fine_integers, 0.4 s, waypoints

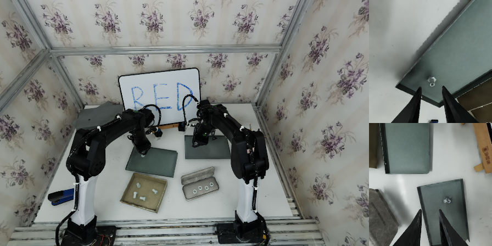R 375 -130 104, 5 36 -93, 98 -18 -2, 28. L 368 130 51, -2 3 -100, -83 -55 1, 34. Camera -146 -66 863, 65 -2 -76, -2 -100 0
37521,-13028,10367,-21959,-18327,-3969,2773,36778,13000,5088,-27559,14825,540,3385

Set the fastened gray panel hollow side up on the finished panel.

37519,-13046,10383,-21981,-18298,-3987,2818,36459,13600,6189,-31051,1332,245,3354
